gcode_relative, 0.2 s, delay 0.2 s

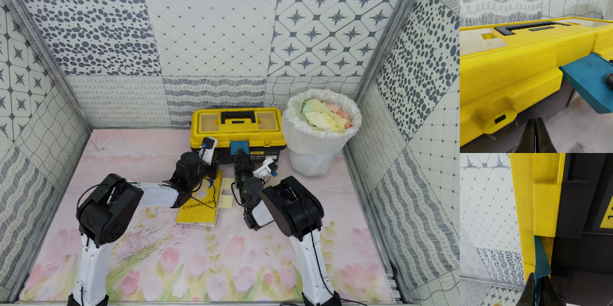R 491 -103 144, 98 14 17, 17 1 -99, 5. L 508 -19 114, 84 -49 -24, -51 -86 -1, 0. Camera -111 -64 884, 63 0 -78, 0 -100 0

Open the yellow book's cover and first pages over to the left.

T1 G91 G1 X-0.2 Y0.0 Z0.5 A-0.2 B-0.1 C0.1 S39.8
